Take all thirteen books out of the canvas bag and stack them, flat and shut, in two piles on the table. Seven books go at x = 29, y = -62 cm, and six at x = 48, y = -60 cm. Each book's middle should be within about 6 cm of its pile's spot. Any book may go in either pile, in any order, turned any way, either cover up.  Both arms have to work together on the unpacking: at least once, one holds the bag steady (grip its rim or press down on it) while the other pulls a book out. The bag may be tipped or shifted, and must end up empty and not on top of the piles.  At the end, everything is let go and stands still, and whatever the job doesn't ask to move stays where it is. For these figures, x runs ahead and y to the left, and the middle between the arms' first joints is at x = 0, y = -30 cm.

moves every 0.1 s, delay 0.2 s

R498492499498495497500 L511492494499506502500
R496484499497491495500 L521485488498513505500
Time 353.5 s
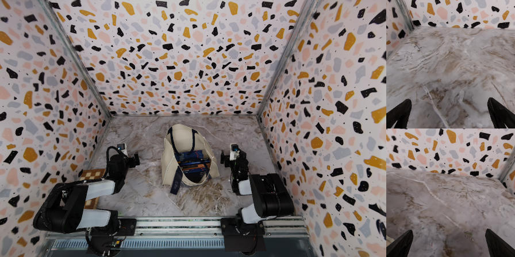C550 R554698372497526597600492505093 L406701370488541590599500513092

R493475499497486493500 L529477482497518507500
R490471501496483492500 L533476479496521509500
R488478498493482491500 L534482477493521510500
R486483495490481490500 L534484477492522510500
R485484493489481490500 L533483476493522510492
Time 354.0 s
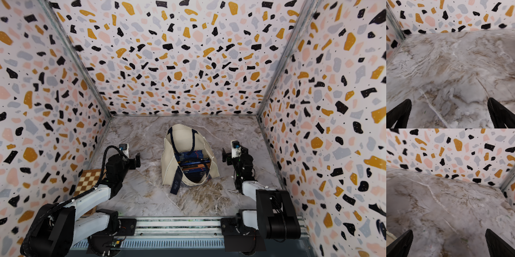C550 R554689372489526596598485515093 L414693364499541591600506498092

R485483492489481490500 L532483475493522510492
R485481491490481491500 L533482475493522510490
R485480490490481491500 L533481475494522510494
R484479490490481491495 L533481474494521510492
R483477490491481491495 L532480473495521510495
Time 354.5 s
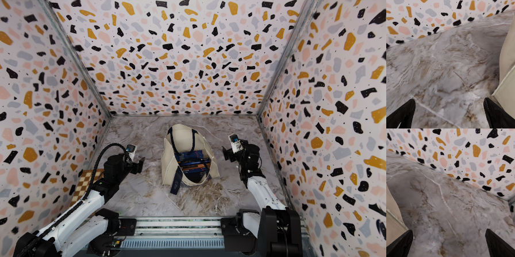C550 R550679371474536590590476536093 L427685356519546587594516471081

R482476489491481491500 L531479473495520510493
R482476488490481491500 L530478474495519510495
R480477488490482491500 L530478474496519509493
R478479487489482491500 L529479474496518509495
R476481486489482490500 L529480475496517510492
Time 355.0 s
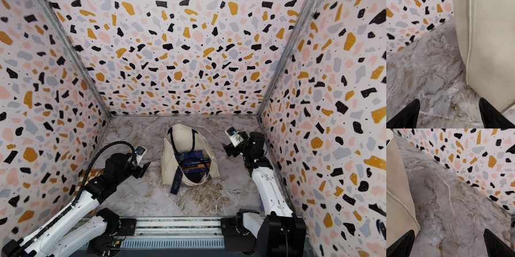C550 R546667370463547580578469554089 L440676347535554577581523446070

R474481485489481490500 L529479475497517510495
R474481485489482491494 L528480476497516510493
R474482484489482491494 L526481477497515510495
R472484483489483491500 L526481478498514510492
R472486482489483491500 L527480478499514510494
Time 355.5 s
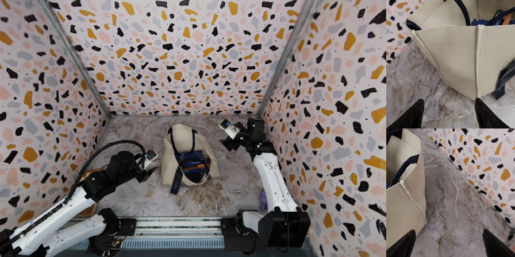C550 R538655369455560566560466572083 L456667335549561562560528425058

R472490482489484490500 L527482478500514510492
R474492482490485490500 L527483479500514510495
R474495483491486490500 L527483479501514509495
R474496483491486490500 L528484480501515509500
R474496483492487490500 L529487480501515509500
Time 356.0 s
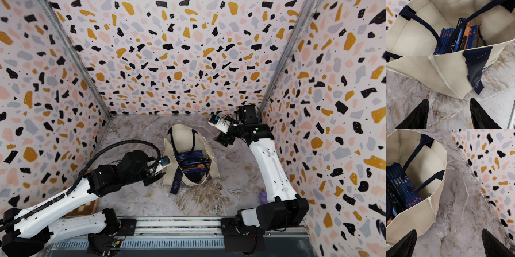C550 R526648366450570551540467585083 L470661326554569548538532413048

R473497484492487490500 L530490480501515509500
R474500483493487490500 L532493480501515509500
R474501483493488491500 L533495481502515508500
R476504483494489491500 L531497483502514507500
R479503485494490492500 L527498486502512506500
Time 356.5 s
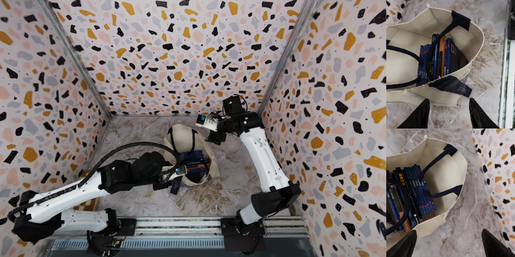C550 R516645363450578539523468592083 L482659317555575537516534407046

R483503487495492493500 L523497488501510505500
R491502490496495495500 L514496493501507503500
R492503490497496496500 L512496494501506502500
R493502490497496497500 L510497494501506502500
R490500492498495497500 L512496493501506501500
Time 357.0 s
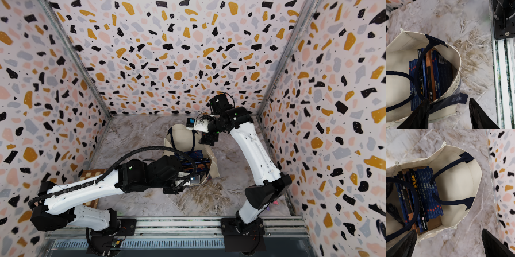C550 R508646360453583531511471595083 L492660313553579530501535406046

R491500493498496497500 L512497493500505501500
R492501494498496497500 L510497494500505501500
R493501493497496498500 L511496494500505500500
R493501493498496498500 L510496494500505500500
R492501493498496498500 L510496494499505500500
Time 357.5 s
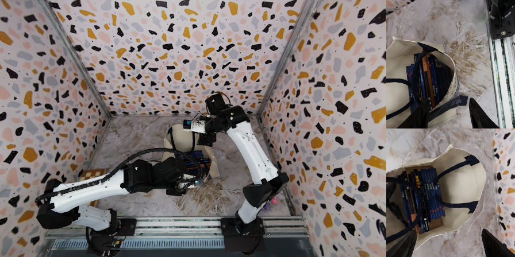C550 R506646359454584528506471596083 L496661311553580528495536407046

R494501493498497498500 L508495495499504500500
R496500495498498499500 L505495497
R498501496 L503495497
R498500496 L502495497
R498500496 L503495497
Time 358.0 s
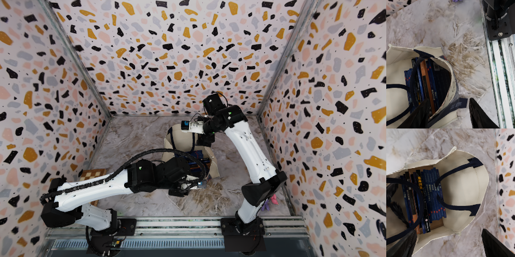C550 R504646358455585527504471596083 L498661310553581526492535407046

R498500496 L503495497
R498500496 L503496498
R498501497 L501498499
R498501498
hold
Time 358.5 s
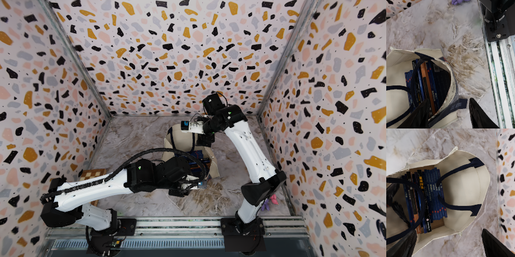C550 R504646358455586526503472596083 L499660309554581525491535407046

hold
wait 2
R496511502497498498500 L506510505500499498500
R493524505494497495500 L512521508500500497500
R491535506492496493500 L518529510500500497500
R491539506491496492500 L520533511
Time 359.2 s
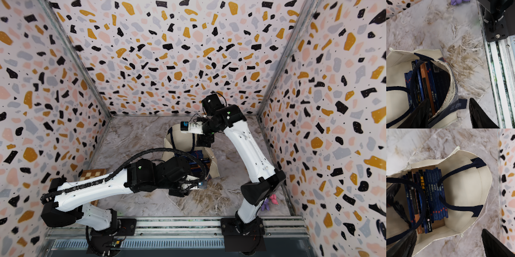C550 R503648358456587524502474597083 L499661309554580524490535407046

R493539505492497492500 L521528513501499497500
R494541505492497491500 L520525513501499496500
R495543506491497490500 L514516510501499496500
R495544507492496490500 L508509508501499497500
R496541506492497490500 L504503506501499497500
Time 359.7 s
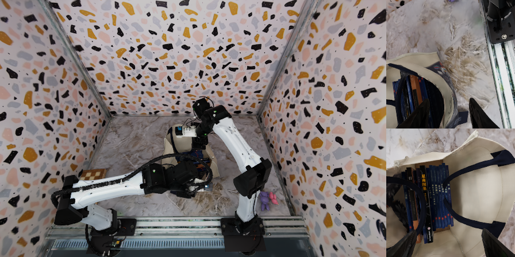C550 R498663360463593510494487599083 L506673312555580523489534407046

R497534504494497492500 L501502505
R498528503495497493500 L500504504
R501518502497498495500 L499504504
R501515502498499495500 L498503503
R501512502499499496500 L499500502
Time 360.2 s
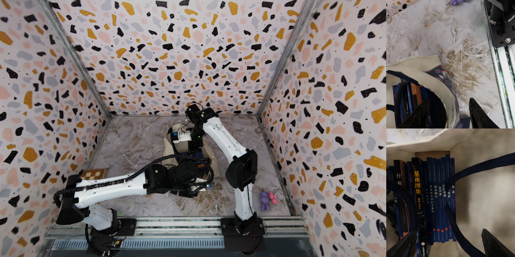C550 R496675362471596500489497599083 L507673312556579524490535407046

R501513501498499496500
R501513502498499496500
R501513503498499496500
R501512502499499496500
R501511502499499496500
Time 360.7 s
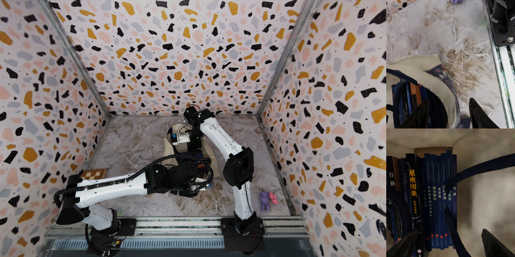C550 R495680362474596497488500599083 L507674313556579524491535407046

R501508501499499497500
R502507501 L499499500500500500460
R503504501 L499499500500500500460
R503502501 L499499500500500500474
R503502501 L499499498499498500490
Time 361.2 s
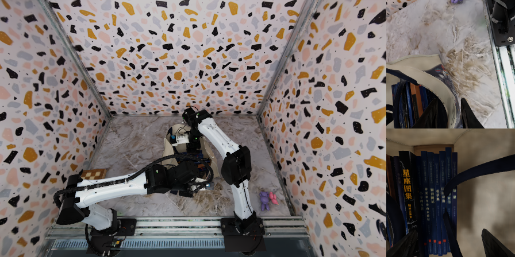C550 R494683362476597495487502599083 L507674313557579524489536407010

R503502501 L499499499498496500492
R503503500 L499499500498496499492
R502502500 L499499500498496499492
R502501500 L499499500498496499492
L499499500499496500492
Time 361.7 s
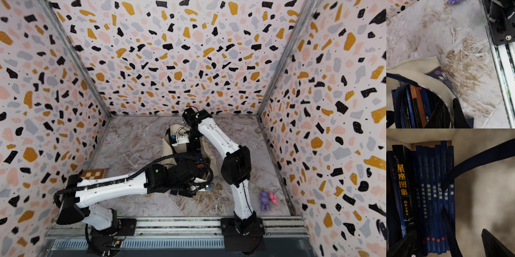C550 R495683363476597495486501599083 L507674313557579523487536408008

L499499500499496500492
L499499500499496500492
L499499500499496499492
R497504499499498500500 L499499500498497500492
R493509499498496500500 L499499500498499501492
R494514498496496499500 L500499500498500502492
R495517496494497499500 L500500500498502503492
R497515491491498499500 L500500500498501502492
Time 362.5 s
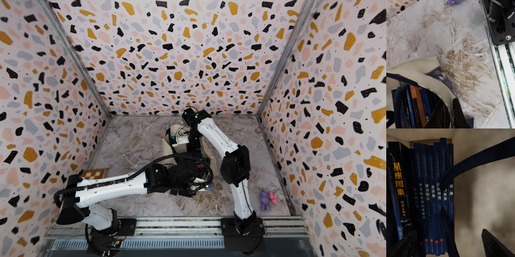C550 R494685363478597494485502599083 L507674313557579522487536408008

R498511487489499500500
R499507483488500500500
R500503480488500500500
R501500479490500501500
R501499479491500501500
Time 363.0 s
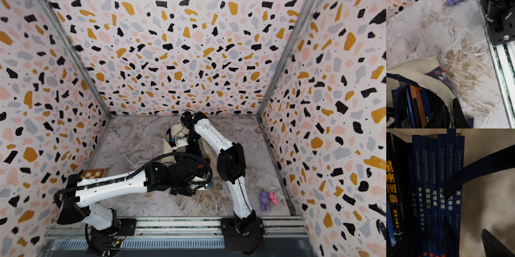C550 R494691361481597485483512598083 L507674313557579520485534407008

R500499482493500501500
R501499483494500501500
R500503485495500501500
R500507487496500501500
R500505487496500501500
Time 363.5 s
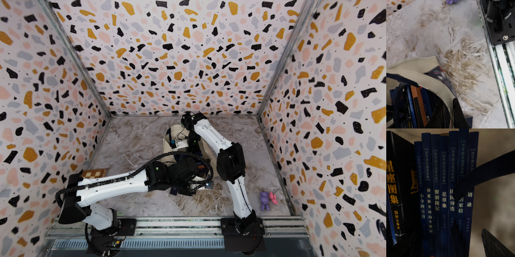C550 R495692359481596480484517597083 L507674313556580520486533407008

R500503487496500501500
R500502488496500501500
R500504488496500501500
R500505488496500501500
R500503488496500501500
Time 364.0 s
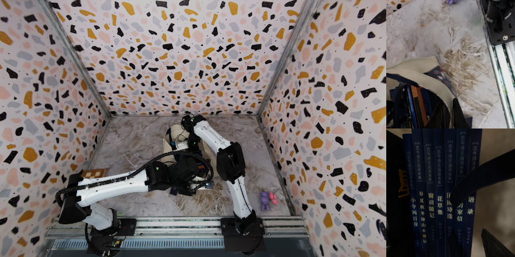C550 R495696359481596479483518597083 L507674313556580520486533406008

R501502488496500501500
R501502488496500501500
R501501488496500501500
R501499488496501501500
R501498487496501501500
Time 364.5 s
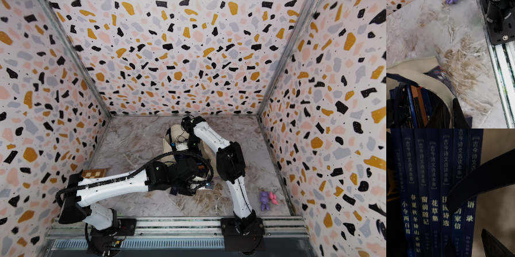C550 R494698359481596480483517597083 L507674313556580520486533406008

R501498487496501501500
R502497487496501501500
R502495487496501500500
R502495487495500500500
R502495487495500500500
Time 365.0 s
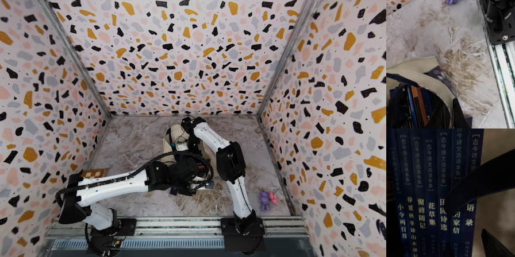C550 R494699359481596480483517597083 L507674313556581520486533406008

R502495488495500500500
R502496488495500500500
R502496490496500499500
R502496490496500499500
R501498495499500500500
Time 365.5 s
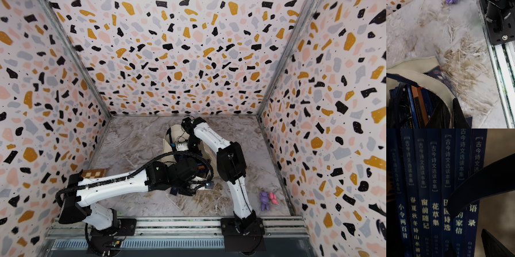C550 R494699358480596480483517597083 L507674313556581519486532407008

R500500501502500500500
R500502501505500501494
R500504502507500501494
R499504503507500501485
R499506504505500499488
R499506505503500498494
R498506509504500499500
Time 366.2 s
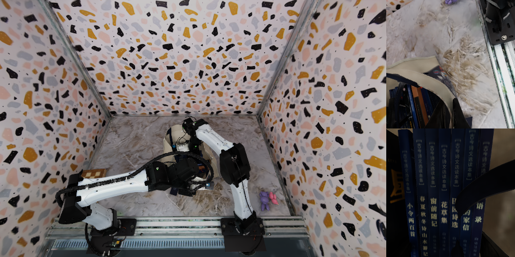C550 R494698357477596483483513598068 L507674313556581519485532407008

R498506509504500499500
R498506509504500499500
R498506508504500499500
R498505508503500499500
R499504508503500499500
R499503507
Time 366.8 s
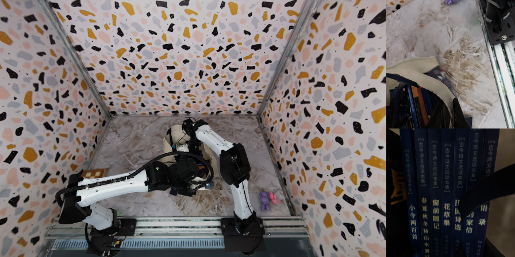C550 R494699357478596484483512598065 L507674313556581519485532407008

R499503507502500500460
R499503507502500500460
R499503504500500500460
R499503504500500500460
R499503504501500500460
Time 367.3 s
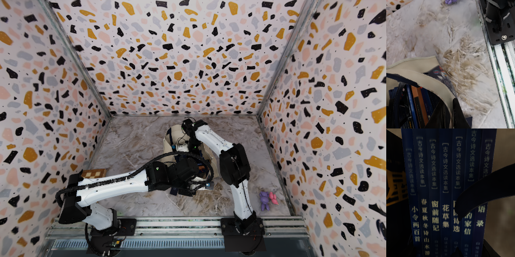C550 R494699358479597486483511598058 L507674313556581519485532407008

R500489502503501501490
R502475500505501502490
R506461503506505505490
R509448506507510508490
R510442507507511509490
R509428509508515512490
R506429506508512513490
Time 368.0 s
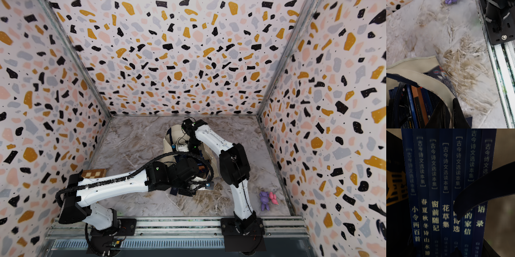C550 R495699358479597486485511598058 L507674313556581519485533407008

R501418505510514516490
R497426501510510516490
R495428500509509516490
R493423500509510517490
R492429500509508517490
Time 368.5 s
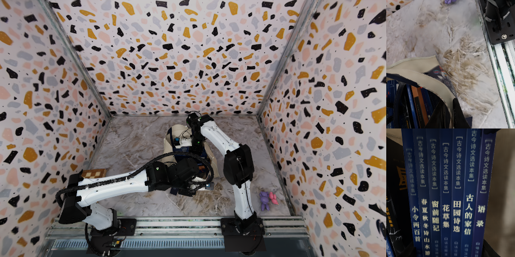C550 R499690361476597491500509600058 L507674313556581519484533407008

R491420501510510519490
R491429498509507518490
R491428498509507518490
R491421498511509519490
R492427496510507518490
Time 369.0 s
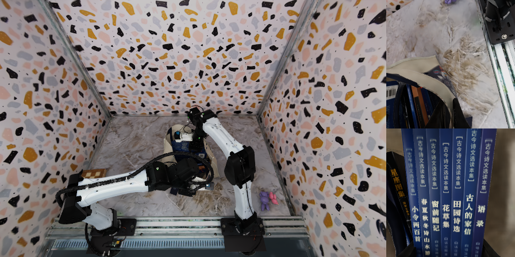C550 R499682363473596495510508599058 L507674313556581519484533407008

R493419497512509519490
R493427496511507518490
R494427496512506518490
R494420494515510519490
R494426494514509518490
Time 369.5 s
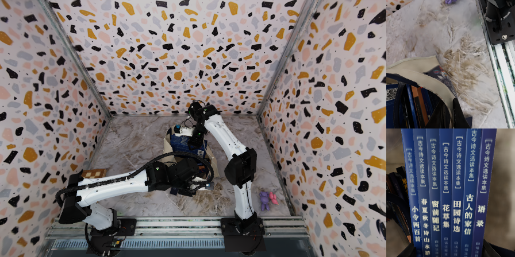C550 R498672364470595500520506598058 L507674313556581519485533407008

R494416493518513519490
R495421494518509518490
R495428494517506517490
R494433495517504516490
R493426491520509516490
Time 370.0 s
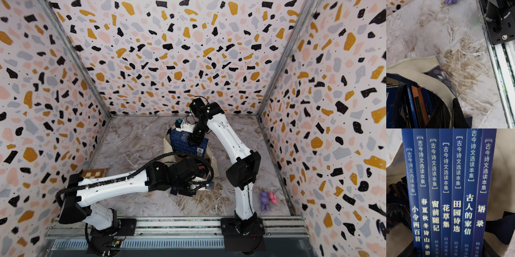C550 R499664363467594507532504595058 L507674313556581520485533407008

R493428491520508515490
R493429492520506516490
R493421491522510517490
R495428495521509516490
R499419493522513516490
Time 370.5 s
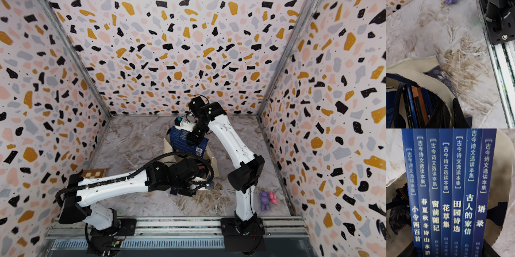C550 R498660361468594513540501592058 L507674313556581520485533407008

R499423495521509517490
R500427497521507517490
R503421493522509517490
R502427494521507516490
R502422493521509517490
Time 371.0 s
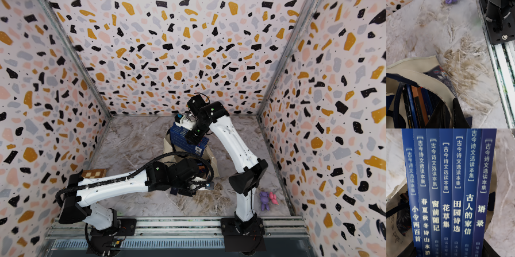C550 R499654359470593520550497587058 L507674313556581520485533407008

R501429495521506517490
R510424494521509519490
R518420494521512521490
R516422495520510520490
R512426497521507519490
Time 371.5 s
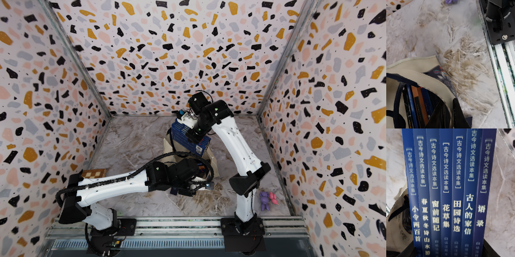C550 R500647357471592525558496582058 L507674313556581520485533407008

R512429497522507519490
R522432496519509520490
R533429497518512522490
R529432496518509521490
R532434494518508521490
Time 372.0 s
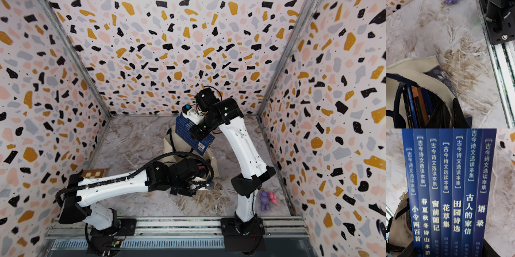C550 R505639358468589532567497575058 L507674313556581520485533407008

R538437493518508520490
R547442495517509520490
R547448494515508520490
R539455491514504521490 L498499500
R531459490514500522490 L497499501
